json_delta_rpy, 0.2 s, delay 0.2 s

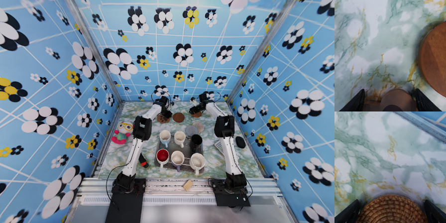R 618 -192 14, 44 28 -85, 54 -84 0, 91. L 564 69 16, 34 -32 -89, -71 -71 -2, 73. Camera -46 67 798, 64 1 -77, 0 -100 -1

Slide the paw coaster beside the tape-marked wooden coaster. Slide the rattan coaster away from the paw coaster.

{"right": {"position": {"x": -10.2, "y": -23.8, "z": 0.8}, "rotation": {"roll": -1.6, "pitch": 1.7, "yaw": 1.9}}, "left": {"position": {"x": 0.0, "y": -0.5, "z": 0.0}, "grip": 0.78}}
